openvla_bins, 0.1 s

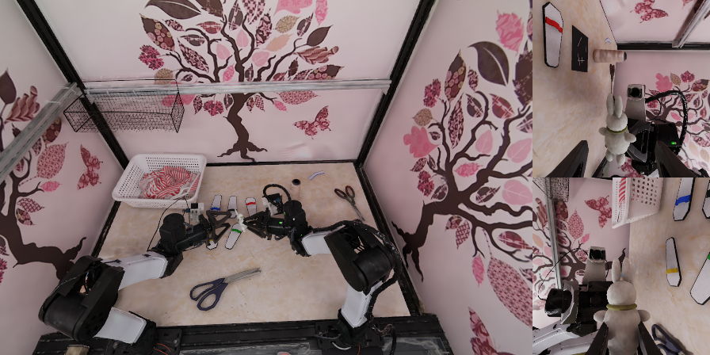R -70 158 850, -97 -4 26, 18 61 77, 24. L -135 148 841, 81 -30 51, 16 -71 -68, 64. Camera 894, 0 -66 -75

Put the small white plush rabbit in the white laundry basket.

128 128 128 128 128 128 38 128 128 128 128 128 128 176
